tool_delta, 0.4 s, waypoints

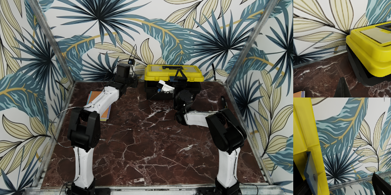R 177 631 655, 4 -21 98, 1 -98 -21, 95. L -67 680 693, 28 50 82, 95 0 -32, 0. Camera 897, 1 78 62, 100 -1 0

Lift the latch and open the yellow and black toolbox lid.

R503547551498501499499 L503500501500501500500
